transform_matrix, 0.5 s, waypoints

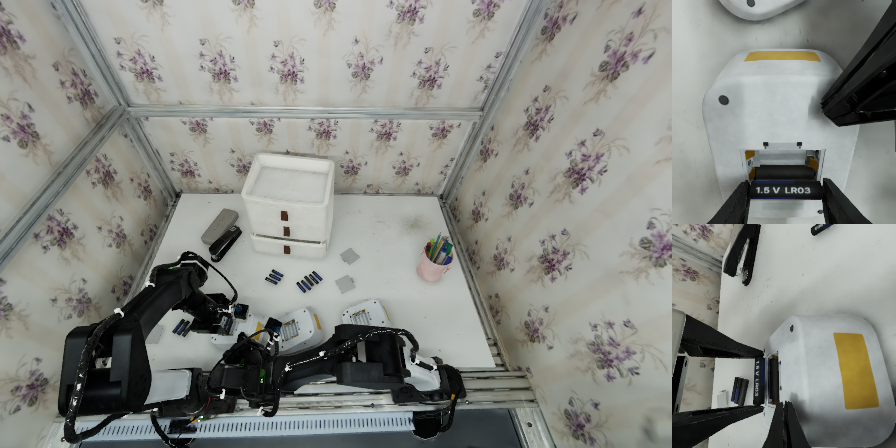R 138 196 65, 79 39 -47, -15 -63 -76, 0. L 179 251 58, -6 -31 -95, -99 17 1, 44. Camera -145 -16 882, 64 -7 -77, -6 -100 3
right matrix: 0.593 -0.146 0.792 0.138 -0.674 -0.628 0.389 0.196 0.441 -0.764 -0.471 0.065; gripper: 0.000
left matrix: -0.155 -0.986 -0.064 0.179 -0.935 0.167 -0.314 0.251 0.320 0.011 -0.947 0.058; gripper: 0.044

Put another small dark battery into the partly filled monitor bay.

right matrix: 0.593 -0.146 0.792 0.138 -0.674 -0.628 0.389 0.197 0.440 -0.764 -0.471 0.065
left matrix: -0.159 -0.986 -0.053 0.180 -0.927 0.167 -0.336 0.243 0.340 -0.004 -0.940 0.052; gripper: 0.033
